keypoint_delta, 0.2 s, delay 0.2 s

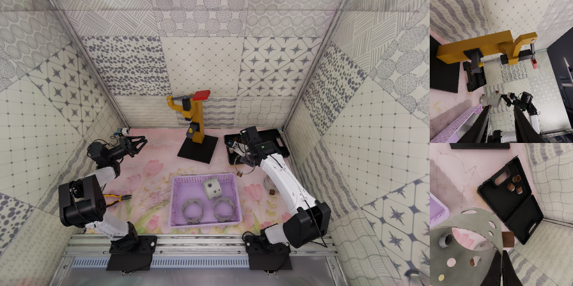R 170 657 463, 9 83 56, 44 -53 72, 3. L -345 615 517, 82 -7 56, 5 -98 -19, 32. Camera 895, 0 78 63, 100 -1 0

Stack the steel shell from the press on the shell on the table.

R561507504484520456481532453 L500500500500504501501495499
